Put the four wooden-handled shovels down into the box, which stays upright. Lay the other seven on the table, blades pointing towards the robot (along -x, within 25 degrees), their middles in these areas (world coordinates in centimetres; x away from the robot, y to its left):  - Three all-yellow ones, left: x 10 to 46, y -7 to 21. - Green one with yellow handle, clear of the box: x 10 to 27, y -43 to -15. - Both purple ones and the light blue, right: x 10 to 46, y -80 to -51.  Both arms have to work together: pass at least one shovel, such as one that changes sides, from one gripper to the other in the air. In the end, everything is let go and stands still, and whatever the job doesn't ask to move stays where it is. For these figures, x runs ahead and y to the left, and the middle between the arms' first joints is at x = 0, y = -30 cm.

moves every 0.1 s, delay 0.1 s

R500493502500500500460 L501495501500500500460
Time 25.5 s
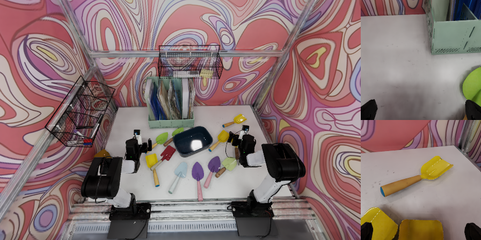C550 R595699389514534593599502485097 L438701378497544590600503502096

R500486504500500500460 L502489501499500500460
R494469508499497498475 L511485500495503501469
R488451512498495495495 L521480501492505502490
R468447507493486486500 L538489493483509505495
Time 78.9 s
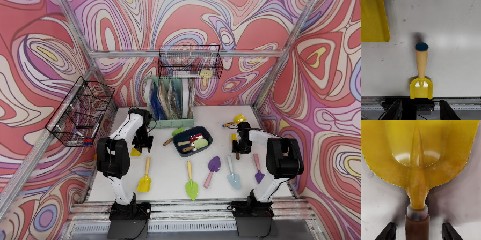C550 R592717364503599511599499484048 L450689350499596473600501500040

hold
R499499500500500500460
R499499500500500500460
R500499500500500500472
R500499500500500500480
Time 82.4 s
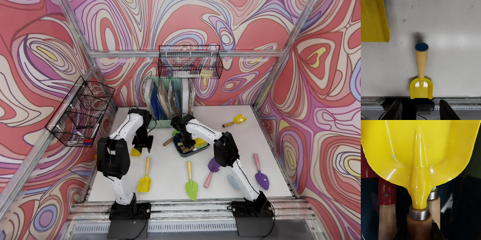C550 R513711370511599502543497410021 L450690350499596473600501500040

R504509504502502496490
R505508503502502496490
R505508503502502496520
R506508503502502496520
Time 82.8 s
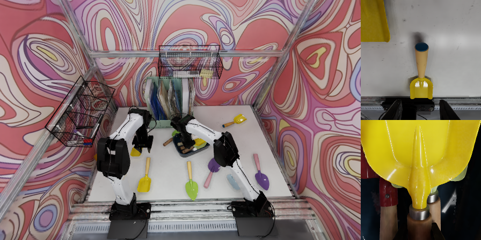C550 R512711371511599503543498410021 L450690350499596473600501500040

R506500502503501497517 L505502507503504499510
R505492501503501498500 L510505514505509497510
R505472501506495501500 L524511531513521494506
R505453501508489504500 L536514546519531492500
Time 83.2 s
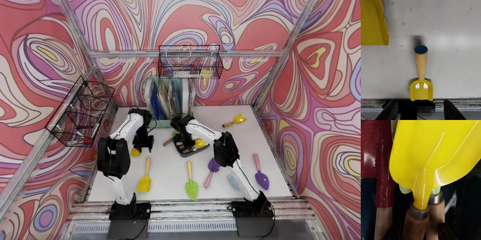C550 R513711371511599504543498410039 L451691351499597474600500496049

R509446494506469504500 L550514558526540490500
R510444490505452504500 L556511565529544489500
R513455485501438502510 L552505561529539490500
R513468482499431500510 L547499555526534491500
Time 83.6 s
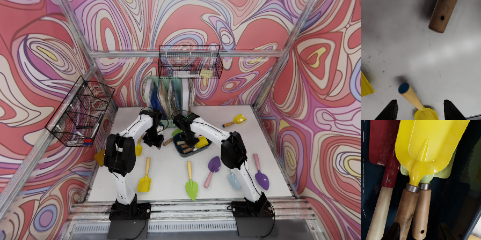C550 R516700367508599508566501425041 L464697363501600492592496460050

R512480481497427500506 L534495542521524493500
R512484479497425500500 L525493532516517494500
R511485479497424502500 L516492522511510496500
R509484479497424504500 L512492516508507497500
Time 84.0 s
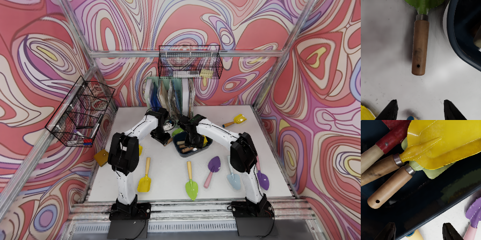C550 R522697360506600503598494483049 L472699372506600506580499440050

R509485479498424506500 L510493513506504497500
R510487479498424506500 L509493511505503498500
R511490478498424507500 L509493511505503498500
R511491479498424508500 L509493511505503498500
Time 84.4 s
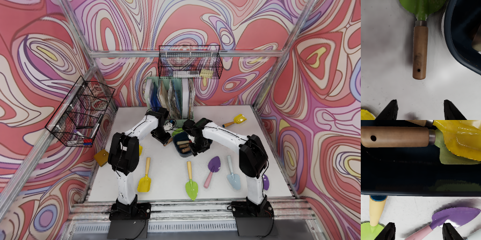C550 R528697351505600498585497552049 L473699374507599508578499438050

R511493478498424510500 L508493509505502498500
R512493477498424511500 L505496505503501498500
R512494476498424512500 L502498502
R511495476499424513500
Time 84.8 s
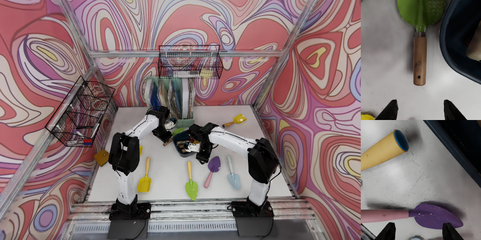C550 R534698343503600493530506595049 L475698376509599512577501436050

R511497475499425514500
R511499474499426515500
R510499476499431515500
R508499478499435515500
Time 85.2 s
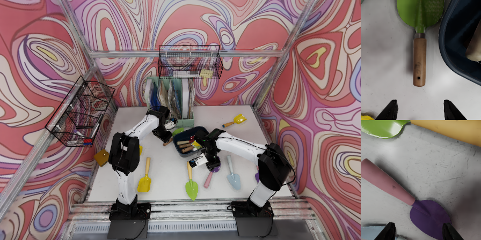C550 R540700334501599489460511591049 L475697376509599512577500436050

R505498483500446514500
R503498486500455513500
R500496491500468511500
R498495494500478509500
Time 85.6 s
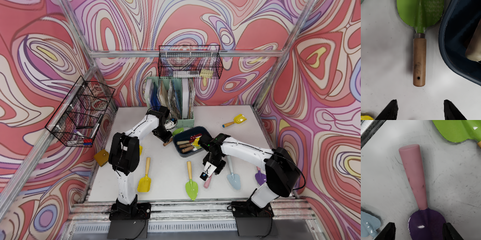C550 R543702328499599486420508559049 L475697376509599512577500436050

R497494497500487508500
R497494497500493506500
R498493498500496505500
R497493498500498505500
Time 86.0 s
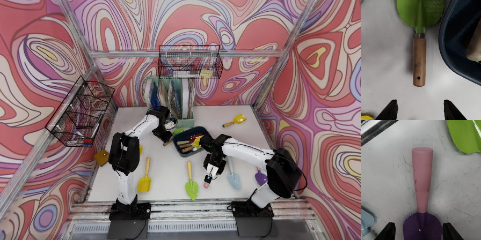C550 R543702327498599485412505548049 L475697376509599512577500436050

R497493498500499505500
R497493498500499504500
R498494498500500503500
R499497499
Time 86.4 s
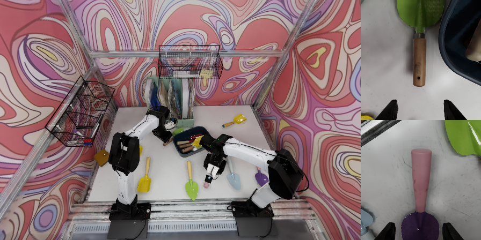C550 R542701327495599486411502546049 L475697376509599512577500436050

hold
hold
hold
hold
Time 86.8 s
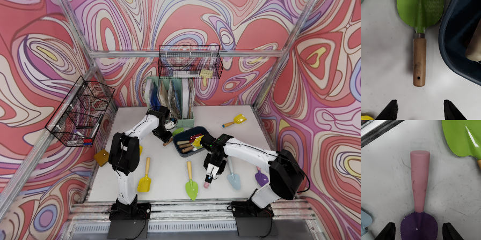C550 R542701326494599486411501546049 L475697376509599512577500436050

R499505497 L499503502499500501500
R497510494 L499507504498500502500
R495522492500501500500 L499518505
R493530493 L500529506498500502500
R492534496 L500539505497500502500
R491535500 L499546502497500503500
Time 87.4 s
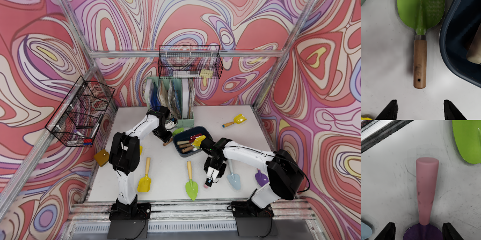C550 R543706323495599484411503546049 L476699377510599512577500436050

R492531502 L499544500497500503500
R492526503 L498538501
R493518503 L498531503
R494514502 L498528502
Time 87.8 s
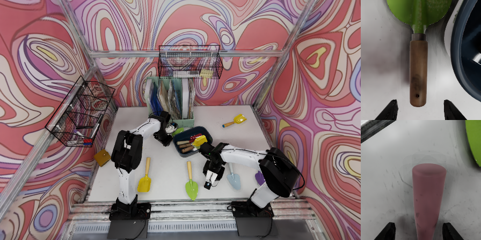C550 R542714323494599485412502547049 L475709376509599510577500436050

R495510501 L498525501
R496508500 L497522500
R497507499 L497519500498500502500
R498507498 L497518499497500502500
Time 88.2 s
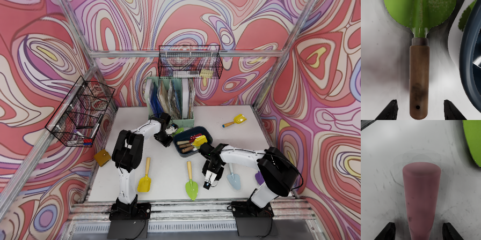C550 R541716324493599486412500547049 L476711377510599512577500436050

R498506498 L497517498497500503500
R499506498 L497516497497500503500
R500503499 L497516497497500503500
L496514497497500503500
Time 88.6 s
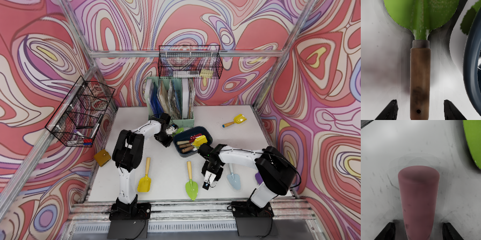C550 R541717324494599486412501547049 L476713377509599512577501436050

L497509498
L498503499
hold
hold
